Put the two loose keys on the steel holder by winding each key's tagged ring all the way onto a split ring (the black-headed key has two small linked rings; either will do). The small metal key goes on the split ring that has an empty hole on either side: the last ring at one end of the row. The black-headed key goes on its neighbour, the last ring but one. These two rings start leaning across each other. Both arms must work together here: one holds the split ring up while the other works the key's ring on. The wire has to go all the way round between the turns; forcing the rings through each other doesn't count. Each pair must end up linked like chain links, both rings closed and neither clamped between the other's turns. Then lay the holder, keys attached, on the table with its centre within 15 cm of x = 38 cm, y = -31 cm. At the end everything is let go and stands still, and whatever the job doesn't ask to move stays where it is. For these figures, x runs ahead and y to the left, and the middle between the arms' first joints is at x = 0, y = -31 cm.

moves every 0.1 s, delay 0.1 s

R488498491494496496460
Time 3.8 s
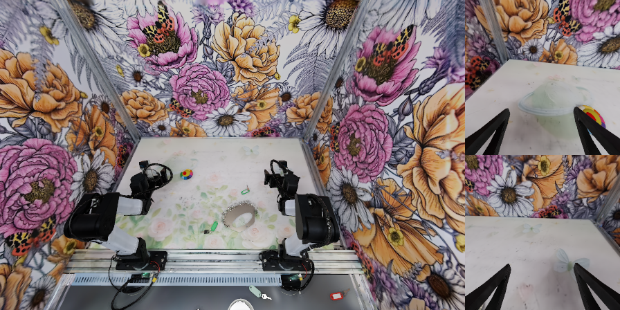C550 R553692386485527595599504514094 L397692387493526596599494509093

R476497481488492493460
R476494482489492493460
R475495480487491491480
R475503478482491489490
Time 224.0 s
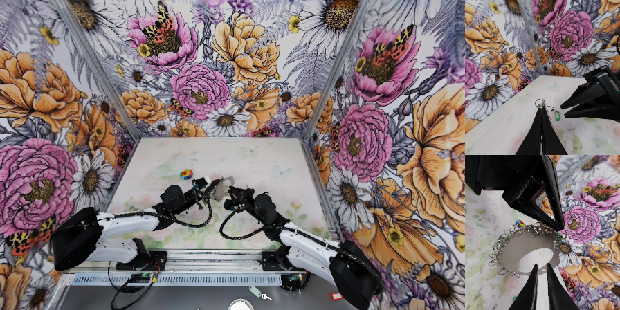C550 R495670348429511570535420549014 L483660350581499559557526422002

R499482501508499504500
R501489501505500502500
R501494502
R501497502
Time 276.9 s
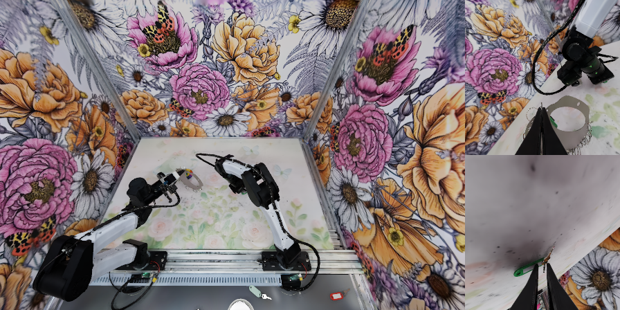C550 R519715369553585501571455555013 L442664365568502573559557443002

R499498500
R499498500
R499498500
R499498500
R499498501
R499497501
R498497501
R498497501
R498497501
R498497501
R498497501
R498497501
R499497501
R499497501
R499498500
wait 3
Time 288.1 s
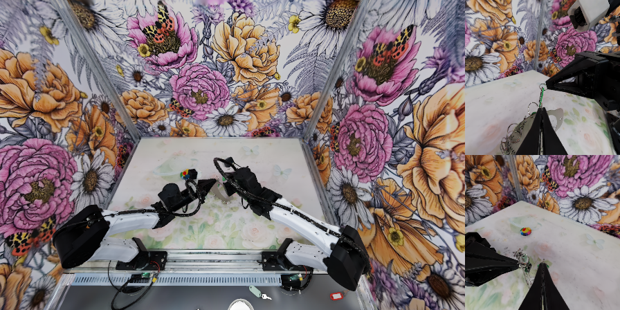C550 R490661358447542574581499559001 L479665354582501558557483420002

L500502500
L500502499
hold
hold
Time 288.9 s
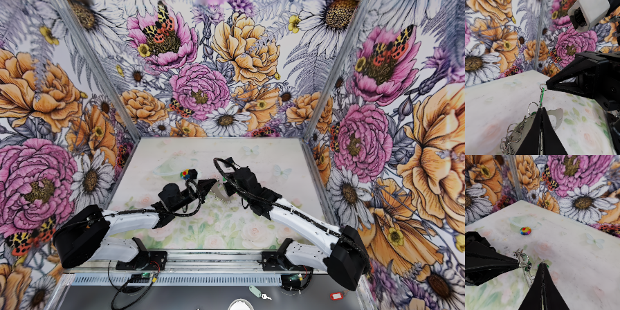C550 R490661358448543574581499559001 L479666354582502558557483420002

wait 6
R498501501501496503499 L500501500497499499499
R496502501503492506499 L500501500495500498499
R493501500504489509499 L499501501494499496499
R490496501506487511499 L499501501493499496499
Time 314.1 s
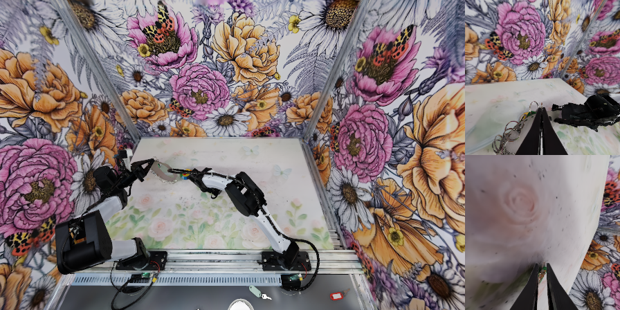C550 R489716380546574550554433551012 L407658376564501577571464440002

hold
hold
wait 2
R500501499499500500495
R500501499499500500495
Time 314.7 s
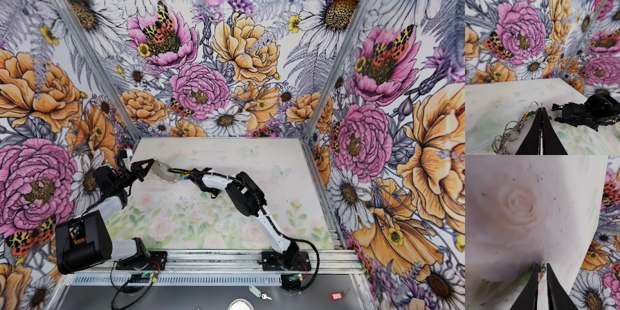C550 R489716380545574550554433550011 L407658376564501577571464440002

R500501499499500500495
R500501499499500500495
hold
hold
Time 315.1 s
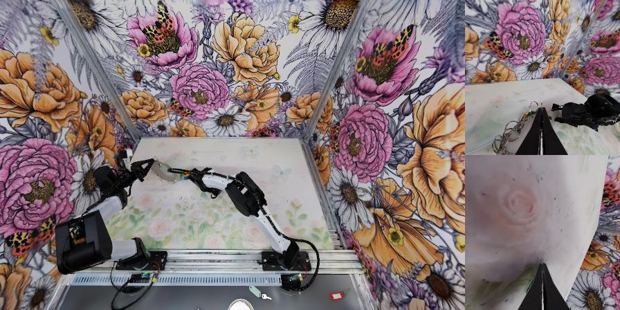C550 R489716380545574550554433550002 L407658376564501577571464440002

hold
hold
R500501499499500500505
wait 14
R501500501497505505500
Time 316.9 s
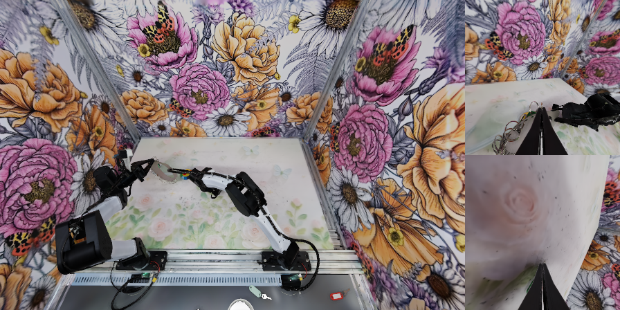C550 R489716380545574549554433551002 L407658376564501577571464440002

R502499502493511509500
R503499502491516512500
R508501502490519513500
R513511498488520511500
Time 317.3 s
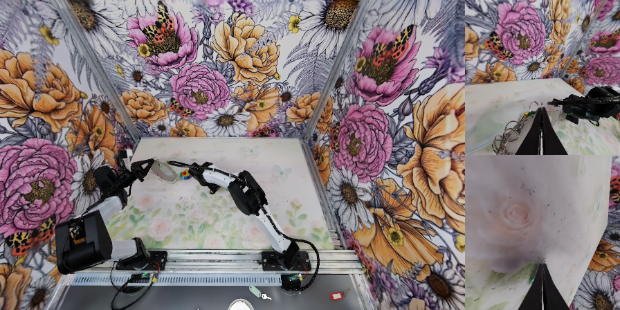C550 R487711382539581543566442549002 L407658376564501577571464440002

R514518493486520510500
R512518493486520511500
R510516494487520511500
R509514495488520512500
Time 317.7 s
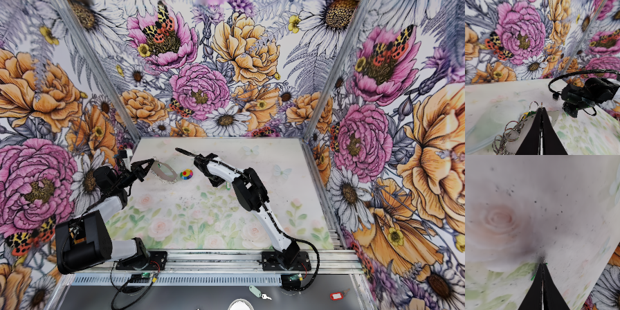C550 R489711382533590528581458540002 L407658376564501577571464440002

R508514495489520512500
R508514494489520511500
R507513495489520511500
R505512497490519512500
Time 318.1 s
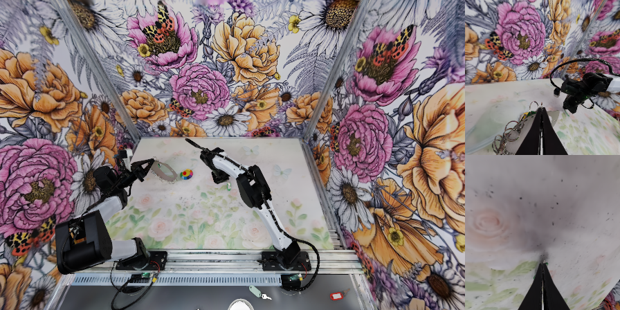C550 R491711382524596515592473528002 L407658376564501577571464440002

R505513497490519511500
R506514497490519511500
R505512497490519511500
R505511497489519511500
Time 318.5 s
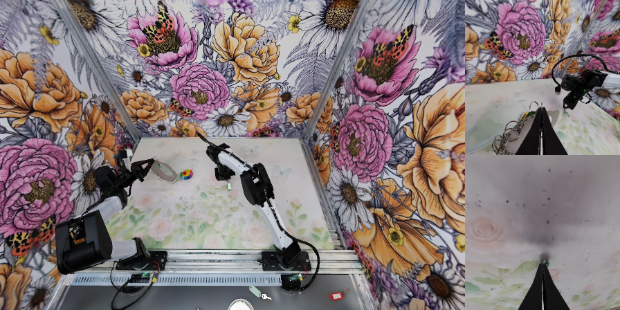C550 R492712382512599504598487512002 L407658376564501577571464440002

R505510497489518510500
R504510497488517510500
R503510498488517510500
R503511497487516510500
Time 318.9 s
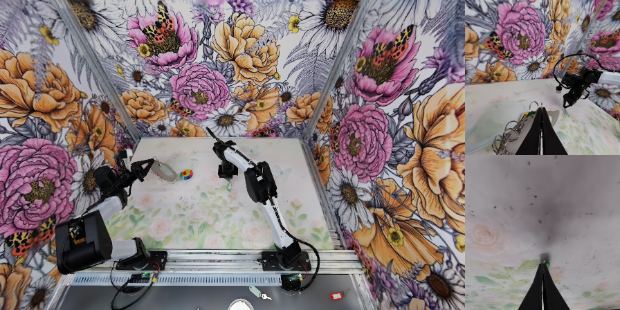C550 R493711382500600495600500497002 L407658376564501577571464440002

R503513496486515509500
R503515496484514509500
R503514496483513509500
R503514495481511508500
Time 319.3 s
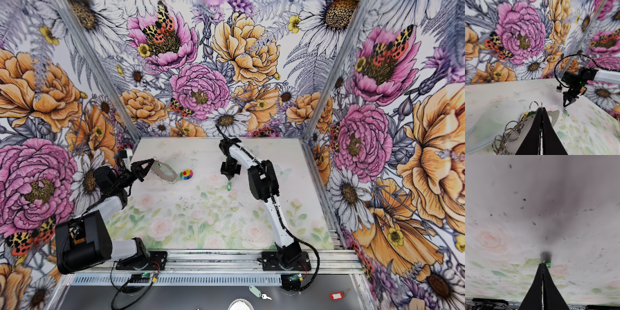C550 R494711383488598487598510483002 L407658376564501577571464440002

R503513494480510507500
R502512492484507504500
R503512489487505502500
R503511487490503500500
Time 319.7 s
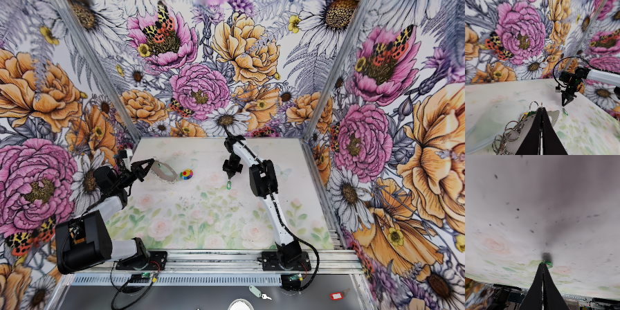C550 R494712385478595477595516473002 L407658376564501577571464440002

R503511491492502499500
R503512493494502498500
R504512494494502498500
R504511496495501498500
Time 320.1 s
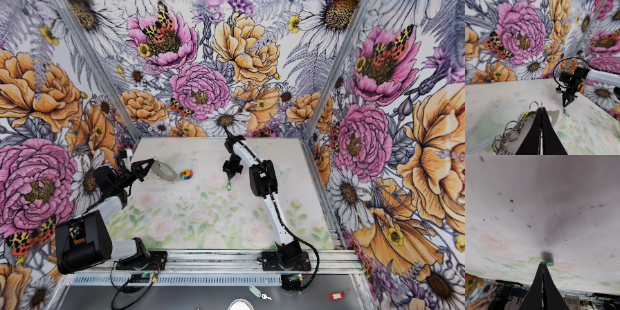C550 R494712383477594474595515472002 L407658376564501577571464440002

R503509497497501499500
R502504499
hold
hold
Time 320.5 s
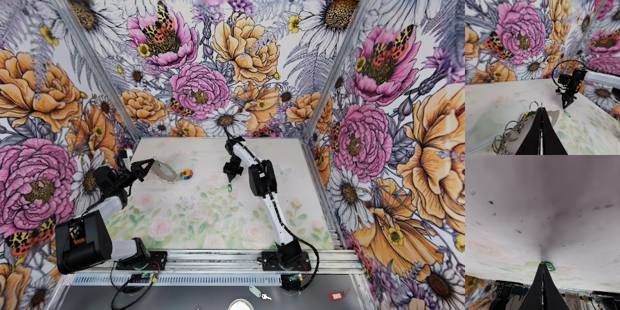C550 R494715382478593470594513470002 L407658376564501577571464440002

hold
hold
hold
R501499502
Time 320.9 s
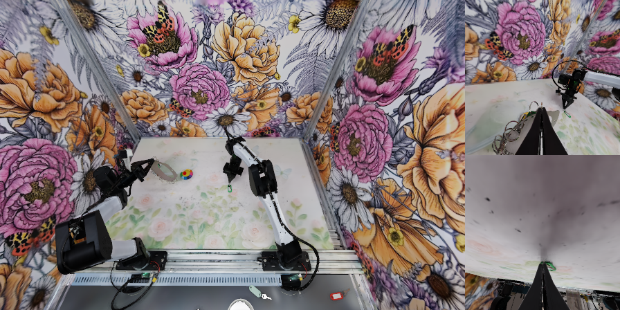C550 R494715381476592469594514469002 L407658376564501577571464440002

R501499502
R501499502
R501500502
R501500502
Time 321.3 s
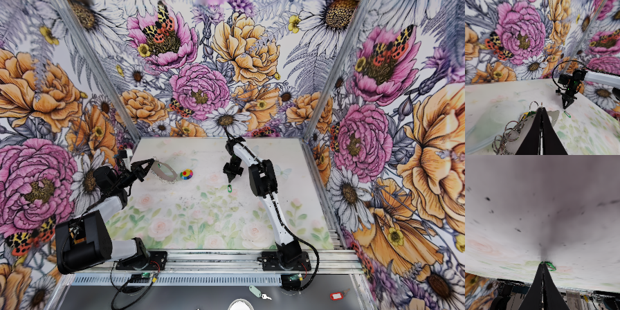C550 R494715381476592469594514469002 L407658376564501577571464440002

R501501502
R501501502
R501501502
R501501501
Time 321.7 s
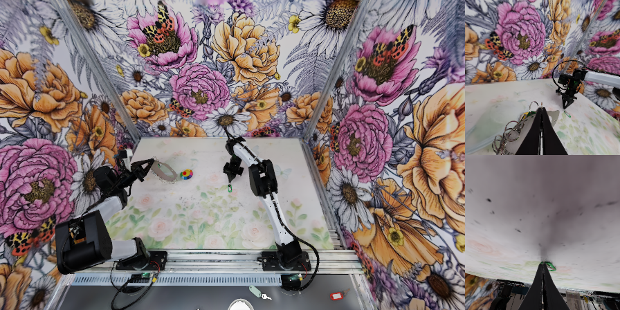C550 R494715381477592470594514470002 L407658376564501577571464440002

R502502501500499499514
R503502500500499499508
R502501500
R499500497
R498499496497500502500
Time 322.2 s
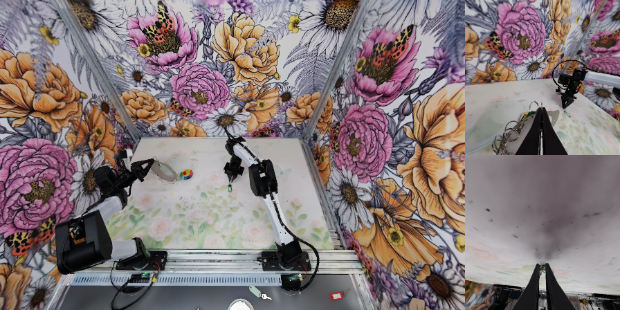C550 R496716383480594472595511471009 L407658376564501577571464440002

R497498496497501503500
R497498495497501503500
R497498496497501503500
R498498496497500503500
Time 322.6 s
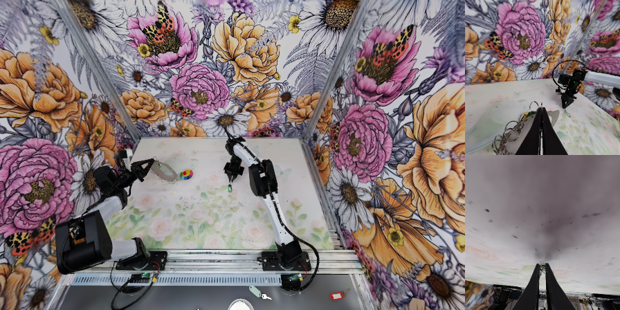C550 R496716382480594472595512471009 L407658376564501577571464440002

R498498497
R499499498
hold
hold
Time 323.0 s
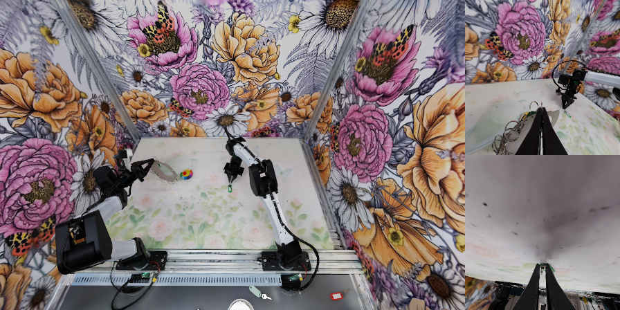C550 R495715381478593470595513470009 L407658376564501577571464440002

hold
hold
hold
R501502500
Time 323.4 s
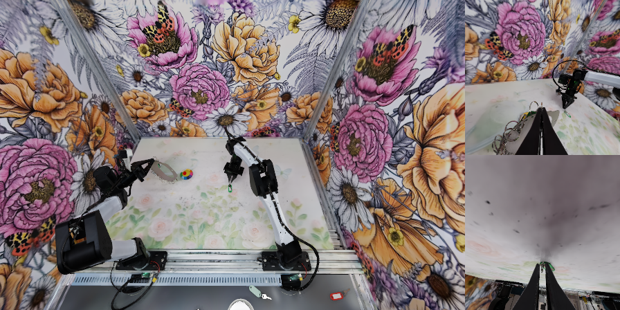C550 R495715382477593470595514470009 L407658376564501577571464440002

R501503500
R501503500
R500502499504500496504
R500501499508500492500
R499499499512500489500
R498489503517499488500
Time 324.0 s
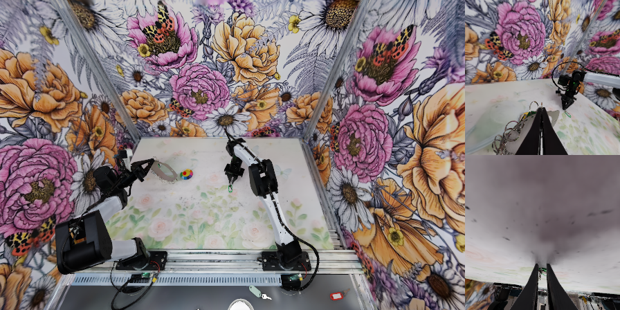C550 R496717381480593470595511470012 L407658376564501577571464440002

R496489503519499487500
R497488506521499488500
R498487507521499488500
R499486509522499489500
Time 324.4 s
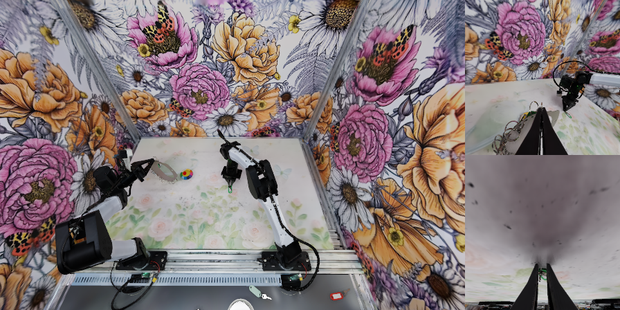C550 R495718379493598481597502475012 L407658376564501577571464440002

R499486510523499489500
R499486509523499490500
R499486509523499490500
R499486510523499490500
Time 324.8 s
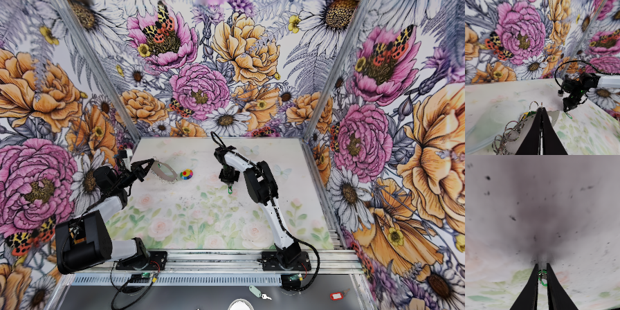C550 R495718378505600495597494479012 L407658376564501577571464440002

R499486510519500493500
R499486510514501496500
R499486510511502499500
R498487509509502500500
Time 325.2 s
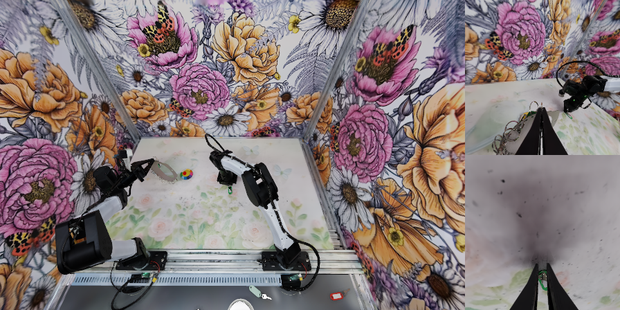C550 R495718378513599507597489481012 L407658376564501577571464440002

R499487507508501500500
R499487506507501500500
R500487505506501500500
R499488504505501501500
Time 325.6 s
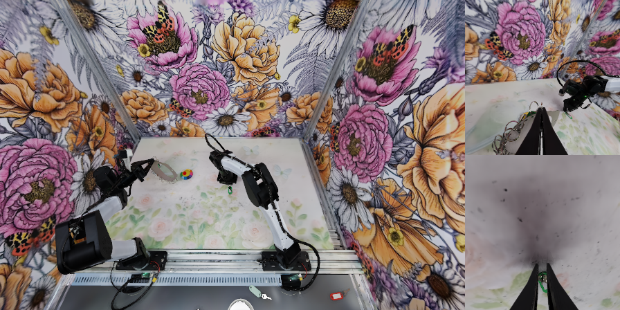C550 R495717379513599510597489479012 L407658376564501577571464440002

R499493502503501501500
hold
R499502499
R499503498
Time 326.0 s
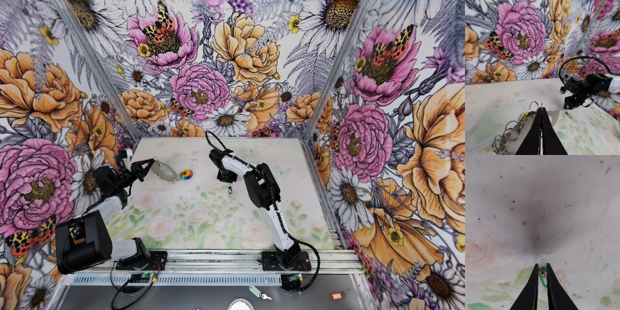C550 R495714381513598514597491477012 L407658376564501577571464440002

R500503499
R500503499
R500503499
R500503499
R500503499
R500503499
R500503499
R500503498499500501500
R500503497500502502500
R499503494501504505500
R498500493502506508500
R495494494504508512500
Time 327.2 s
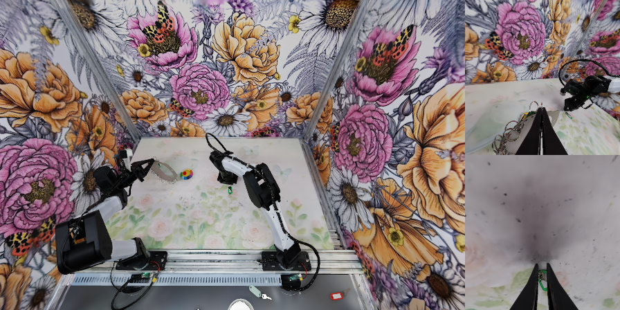C550 R496717378513598512597490476012 L407658376564501577571464440002

R492488496506508514500
R491488499506507513500
R490488502506506512500
R491489505505504509500
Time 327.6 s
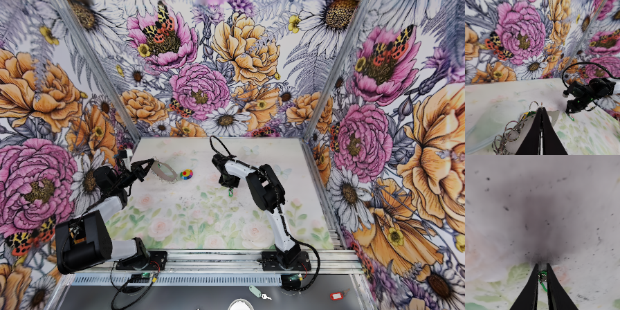C550 R496717375506599513595498470012 L407658376564501577571464440002

R492489504504503507500
R494489504503502505500
R495489503503501504500
R496489503503501504500
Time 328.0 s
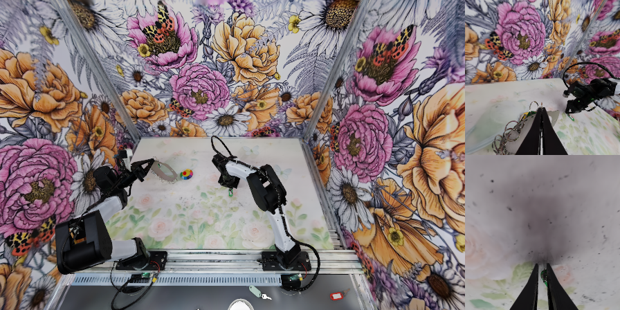C550 R495717375503599515594502467012 L407658376564501577571464440002

R496489503503500504500
R497490503502500503500
R497494502
hold
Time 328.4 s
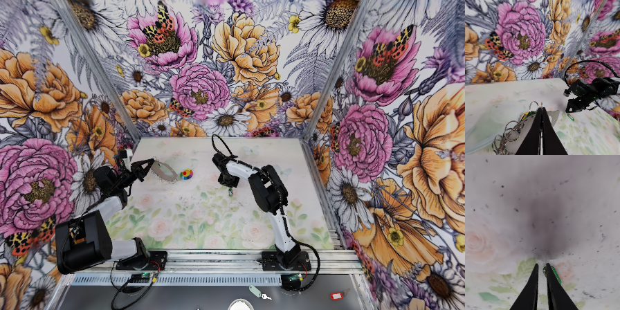C550 R494715375501599517594505467012 L407658376564501577571464440002

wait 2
R503499498
R505498496
R506498495
R505499493
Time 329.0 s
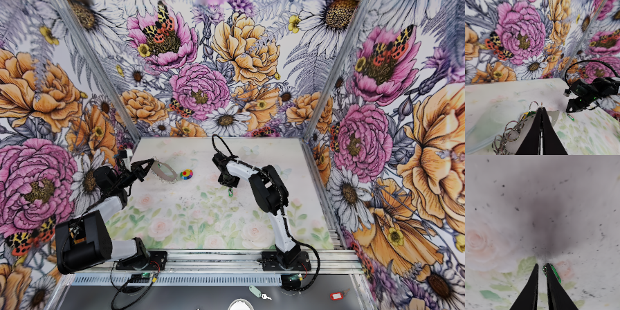C550 R494714375500599517594505467012 L407658376564501577571464440002

R503499492
R502501491
R501501491
R500501492
